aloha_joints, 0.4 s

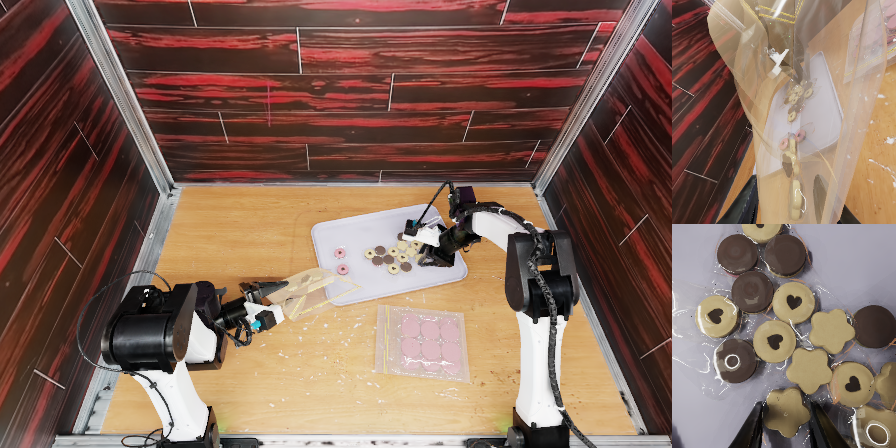R joints 4 131 97 -44 -28 -67, 465 -181 17, 13 48 -87, 96 -26 0, 29. L joints 2 105 17 75 63 61, 310 166 107, 48 -87 -10, -60 -25 -76, 36. Camera -126 52 899, 63 0 -78, 0 -100 0
[0.036, 1.829, 0.305, 1.311, 1.097, 1.070, 0.41, 0.077, 2.295, 1.699, -0.763, -0.482, -1.162, 0.33]

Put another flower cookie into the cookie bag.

[0.036, 1.829, 0.305, 1.311, 1.097, 1.070, 0.36, 0.076, 2.286, 1.726, -0.804, -0.484, -1.165, 0.29]
